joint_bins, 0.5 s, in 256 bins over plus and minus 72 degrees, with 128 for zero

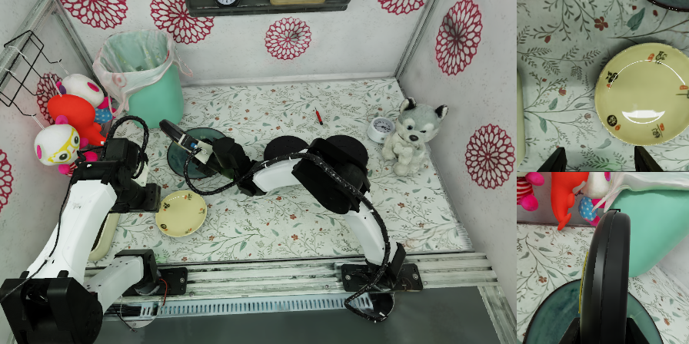R joints 56 127 76 37 5 -21, 352 199 127, 61 76 -21, 77 -51 39, 31. L joints 0 55 44 -66 0 -1, 173 306 116, 24 1 -97, 1 -100 -1, 54. Camera -198 -1 832, 55 1 -84, -1 -100 -2

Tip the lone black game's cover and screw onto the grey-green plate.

127 117 112 130 126 77 0 128 128 128 128 128 128 154
